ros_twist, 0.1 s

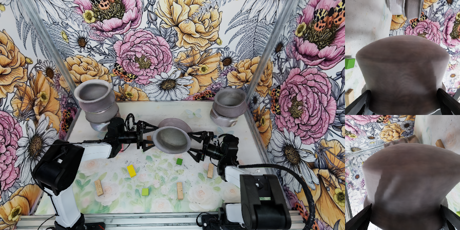R 301 -172 185, 50 86 -8, -25 6 -97, 93. L 350 -16 176, 6 -99 -11, 24 -9 97, 93. Camera -121 -67 862, 66 -4 -75, -6 -100 0

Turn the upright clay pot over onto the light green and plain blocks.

right_twist: {linear: {x: -0.034, y: 0.001, z: 0.014}, angular: {x: -0.20, y: -0.88, z: 0.22}}
right_gripper: {position: 0.093}
left_twist: {linear: {x: -0.033, y: 0.016, z: 0.028}, angular: {x: -0.26, y: -0.87, z: -0.24}}
left_gripper: {position: 0.093}
